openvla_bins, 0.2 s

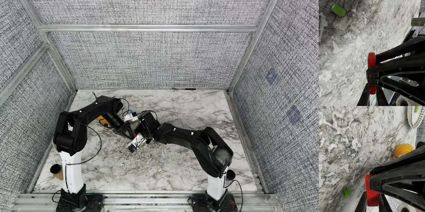R -121 150 898, -59 18 79, -61 -74 -29, 16. L -150 166 883, 62 73 29, 59 -19 -78, 7. Camera 893, 0 -64 -77

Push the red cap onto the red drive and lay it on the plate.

135 117 136 136 139 135 0 123 137 123 115 121 134 0
